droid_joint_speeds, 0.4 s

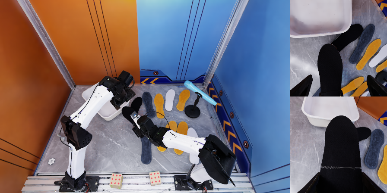R joints 51 85 47 -2 15 -3, 293 -15 132, 68 41 -60, 63 -74 21, 65. L joints -34 120 130 -80 -8 -72, 396 67 226, 37 -6 -93, 60 -75 28, 92. Camera -129 -56 878, 65 0 -76, -1 -100 -1

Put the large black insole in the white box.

[-0.06, 0.03, 0.00, -0.02, -0.09, -0.09, 0.48, -0.08, 0.02, 0.05, -0.07, -0.02, -0.07, 0.00]
